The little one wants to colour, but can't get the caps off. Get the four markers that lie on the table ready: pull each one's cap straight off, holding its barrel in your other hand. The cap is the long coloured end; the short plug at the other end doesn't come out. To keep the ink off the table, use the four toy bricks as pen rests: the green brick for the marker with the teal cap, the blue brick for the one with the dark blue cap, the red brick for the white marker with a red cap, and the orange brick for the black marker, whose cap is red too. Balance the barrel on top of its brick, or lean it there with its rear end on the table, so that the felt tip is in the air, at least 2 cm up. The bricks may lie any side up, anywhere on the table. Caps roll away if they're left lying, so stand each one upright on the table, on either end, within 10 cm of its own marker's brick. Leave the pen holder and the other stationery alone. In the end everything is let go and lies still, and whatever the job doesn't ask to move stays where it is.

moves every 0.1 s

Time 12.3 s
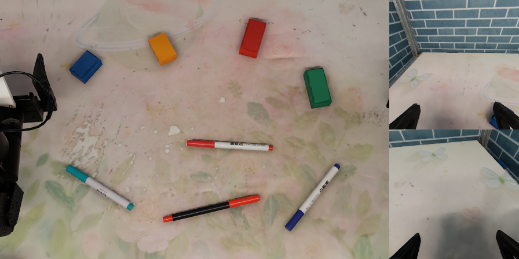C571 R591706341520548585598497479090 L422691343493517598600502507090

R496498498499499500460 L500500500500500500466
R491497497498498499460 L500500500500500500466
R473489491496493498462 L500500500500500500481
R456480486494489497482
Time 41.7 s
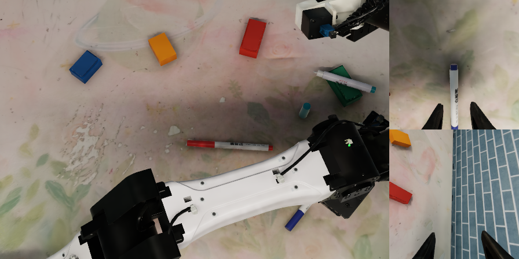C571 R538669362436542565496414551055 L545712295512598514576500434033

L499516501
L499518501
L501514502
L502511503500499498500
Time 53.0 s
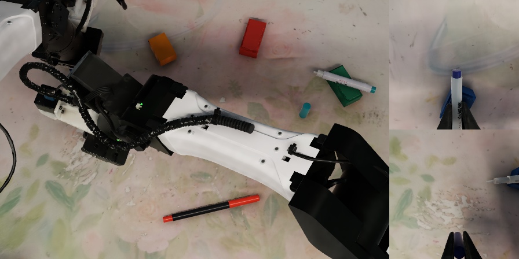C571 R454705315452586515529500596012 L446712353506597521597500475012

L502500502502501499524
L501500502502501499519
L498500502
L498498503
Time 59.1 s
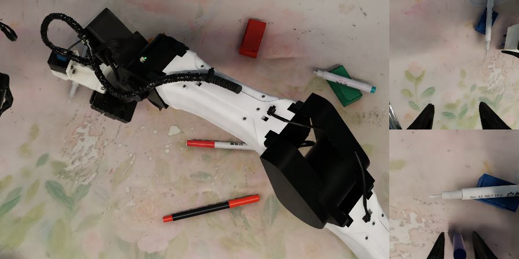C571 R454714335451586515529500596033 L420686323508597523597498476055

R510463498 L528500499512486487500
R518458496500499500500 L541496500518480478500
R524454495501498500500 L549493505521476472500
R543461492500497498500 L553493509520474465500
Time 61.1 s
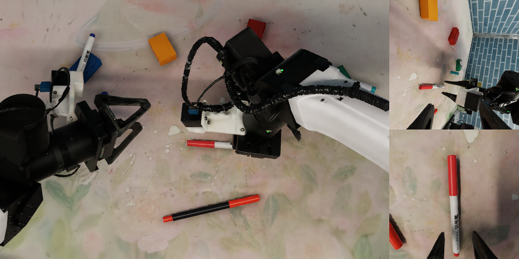C571 R513712314479598502509500600033 L476690318579536550530407521055

R504497498 L501493502503500498500
R504497497 L500495501
R503497497 L500498501
R502497497
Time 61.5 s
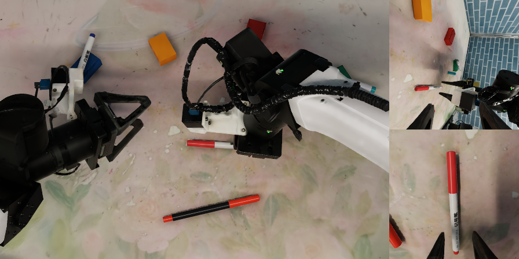C571 R514712314481598502509500600033 L476688319579534551528406519055

R502497498
R501498499
hold
hold
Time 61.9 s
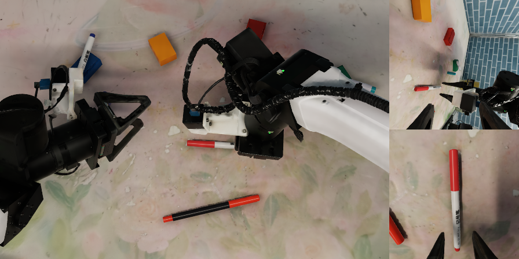C571 R514711314482598502509500600033 L476688319579534551528406518055

hold
R499506500
R499512500
R499516501
R498518501
R497517503500499501500
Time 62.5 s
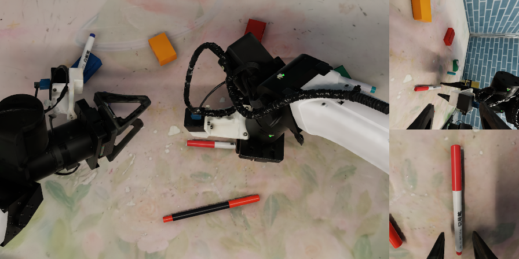C571 R515713313481598502509500600033 L476688319579534551528406518055

R496517503
R497518502
R498519501
R499519500
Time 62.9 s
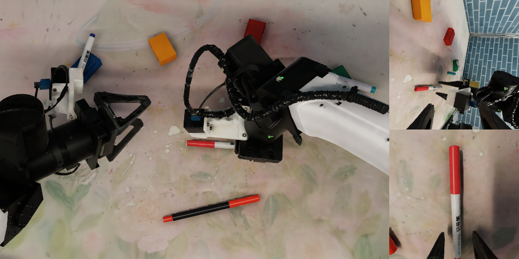C571 R514715314481598503508499600033 L476688319579534551528406518055

R498519500
R498519500
R499520500
R499518499498500500466
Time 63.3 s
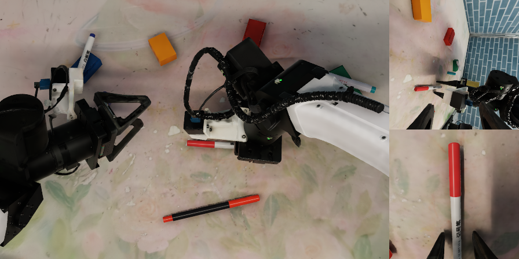C571 R514717314481598503508499600024 L476688319579534551528406518055

R499515500498500500466
R498513500498500500486
R499512500498500500492
R499513499498500500492
R499513499498500500492
R499506500
R500500499
R501490500
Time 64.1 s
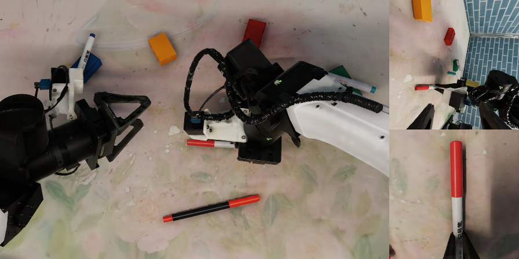C571 R514717314481598503508499600009 L476688319579534551528406519055

R502481500
R502474506497496504492
R501470512496492508492
R502463522494483516492 L506500501
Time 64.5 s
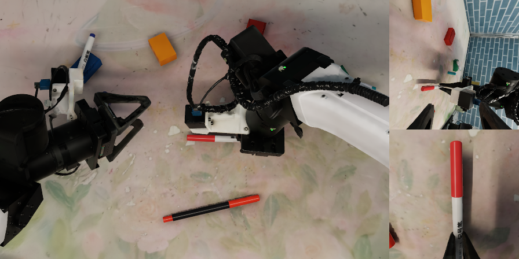C571 R514712317477597500503501600009 L476688319579534551528406519055

R502460528491475522492 L511500502
R501463526489471524492 L534500507
R500469518488470523492 L553497514
R498479501488475518492 L559493521505498498500
